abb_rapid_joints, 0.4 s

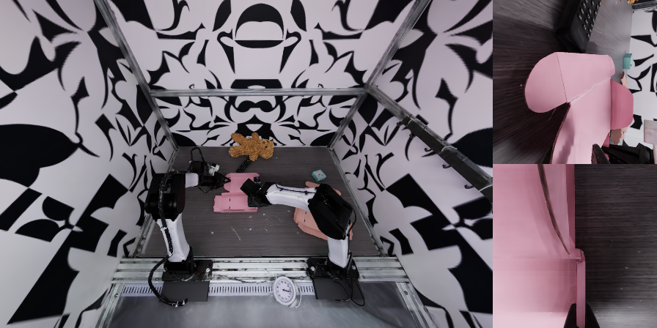R joints 51 118 79 -36 14 48, 306 3 28, 34 4 -94, 2 -100 -3, 5. L joints 0 118 65 -8 57 -24, 416 166 55, 25 -83 -50, 2 -51 86, 28. Camera -48 65 802, 62 -1 -78, -1 -100 0
T_ROB_R: MoveAbsJ [51.0,118.0,78.9,-35.9,14.3,48.0], vmax, fine, tool0;
T_ROB_R: g_MoveTo 5.4;
T_ROB_L: MoveAbsJ [-0.1,117.6,64.7,-8.1,56.6,-24.2], vmax, fine, tool0;
T_ROB_L: g_MoveTo 28.4;

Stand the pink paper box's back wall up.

T_ROB_R: MoveAbsJ [50.8,118.2,78.8,-36.1,13.8,47.5], vmax, fine, tool0;
T_ROB_R: g_MoveTo 2.0;
T_ROB_L: MoveAbsJ [0.6,117.7,62.8,-7.1,59.1,-24.3], vmax, fine, tool0;
T_ROB_L: g_MoveTo 0.0;
